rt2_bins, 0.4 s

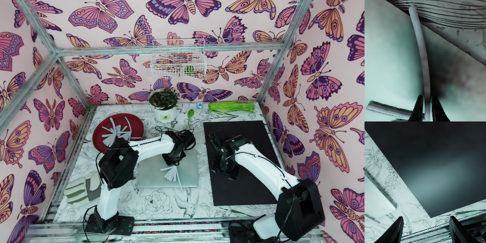R 223 -174 109, 0 1 -100, -37 -93 -1, 60. L 311 67 28, 17 13 -98, 59 -81 0, 12. Camera -102 -29 881, 62 6 -78, 8 -100 -2

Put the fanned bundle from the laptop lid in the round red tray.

0 128 128 128 128 128 128 89 128 128 130 128 128 129 255
